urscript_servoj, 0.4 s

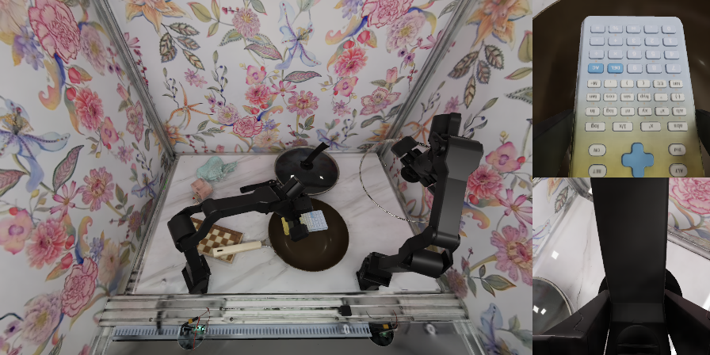R joints -19 74 106 -88 7 40, 235 -407 350, 49 -29 -82, -80 -53 -29, 28. L joints -58 96 70 -29 14 19, 186 -81 126, 7 -59 -80, -99 -13 1, 77. Camera -225 61 880, 64 -1 -77, -1 -100 -1
servoj([-0.3291, 1.2863, 1.8425, -1.5348, 0.1157, 0.6928]) # right
rq_move(171) # right
servoj([-1.0199, 1.6834, 1.2172, -0.5093, 0.2525, 0.3361]) # left
rq_move(27) # left

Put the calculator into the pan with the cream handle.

rq_move(254) # right
servoj([-1.0817, 1.7057, 1.2245, -0.4923, 0.2472, 0.3282]) # left
rq_move(47) # left
